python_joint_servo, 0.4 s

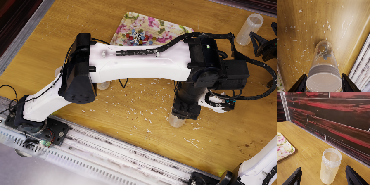R joints -14 121 61 49 -56 -14, 512 -291 139, 74 67 -10, 67 -73 10, 77. L joints -67 136 134 -88 1 15, 175 -116 121, 0 0 -100, -99 -13 0, 56. Camera -97 -81 735, 40 15 -91, 34 -94 0
right.servo_j([-0.243, 2.118, 1.066, 0.856, -0.976, -0.252])
right.gripper.move(0.077)
left.servo_j([-1.176, 2.365, 2.330, -1.544, 0.017, 0.259])
left.gripper.move(0.056)

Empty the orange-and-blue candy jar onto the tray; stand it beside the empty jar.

right.servo_j([-0.196, 1.893, 0.932, 0.660, -0.941, -0.404])
right.gripper.move(0.078)
left.servo_j([-1.163, 2.273, 2.271, -1.504, 0.017, 0.240])
left.gripper.move(0.015)
